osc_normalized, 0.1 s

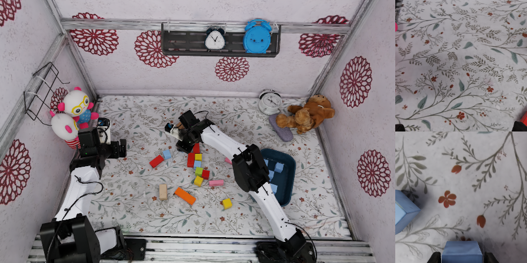R 433 97 30, 19 42 -89, 91 -41 -1, 37. L 356 355 172, 76 -1 -65, -1 -100 0, 89. Camera -146 18 981, 57 1 -82, 2 -100 1

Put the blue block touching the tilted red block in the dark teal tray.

[-0.006, -0.006, -0.007, 0.000, 0.000, 0.000, 0.47, 0.000, 0.000, 0.000, 0.000, 0.000, 0.000, -0.98]
